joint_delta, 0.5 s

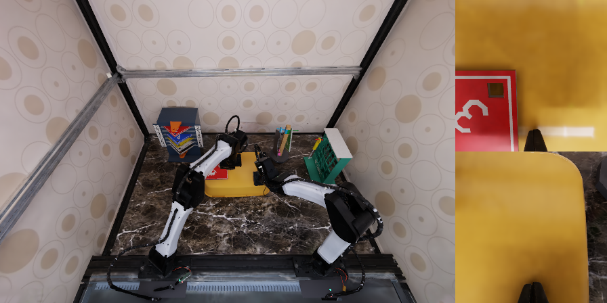R joints 34 98 57 -10 18 21, 384 -105 84, 67 9 -74, 12 -99 -2, 0. L joints -34 136 127 -71 -7 -35, 428 41 85, 19 0 -98, 2 -100 0, 0. Camera -123 54 879, 64 0 -77, -1 -100 -1

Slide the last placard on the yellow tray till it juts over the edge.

R500500490496496498500 L525453420541502526500
